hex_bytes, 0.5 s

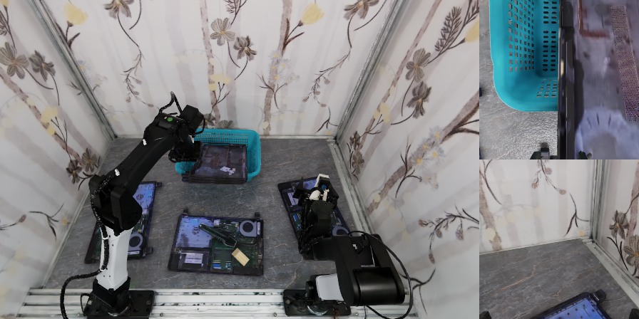R 279 716 481, 25 7 97, 97 3 -25, 95. L -178 679 567, 0 95 32, 100 0 -2, 27. Camera 885, 1 77 64, 100 -1 0

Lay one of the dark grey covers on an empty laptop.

8008008008008008000007FE7FF8048017FD7EFBAE
